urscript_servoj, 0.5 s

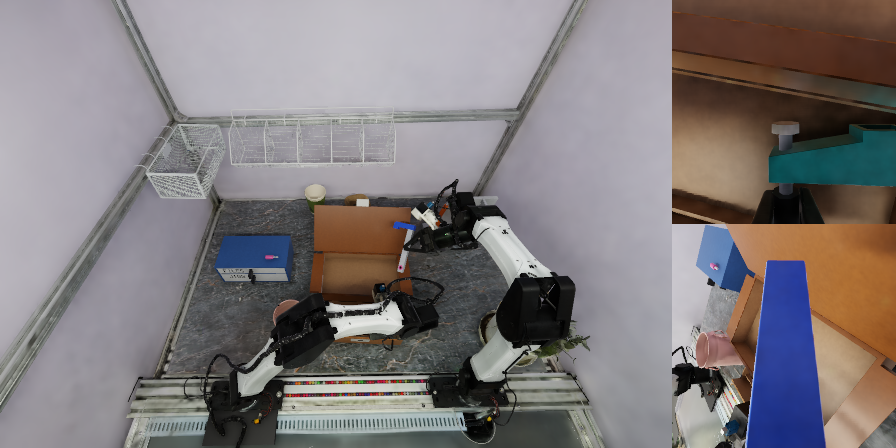R joints 1 98 85 -65 -51 -13, 345 -165 207, 12 78 -62, 39 -61 -69, 12. L joints -74 126 98 -65 -24 -80, 175 -71 40, 35 16 -92, 13 -98 -12, 14. Camera -115 52 888, 63 0 -77, -1 -100 -1
servoj([0.0245, 1.7087, 1.4872, -1.1401, -0.8875, -0.2318]) # right
rq_move(223) # right
servoj([-1.2927, 2.2019, 1.7131, -1.1359, -0.4134, -1.4042]) # left
rq_move(217) # left

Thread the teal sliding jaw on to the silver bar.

servoj([0.1478, 1.7770, 1.5330, -1.2115, -0.8952, 0.0308]) # right
rq_move(255) # right
servoj([-1.2861, 1.9320, 1.5536, -1.0208, -0.2872, -1.3274]) # left
rq_move(255) # left
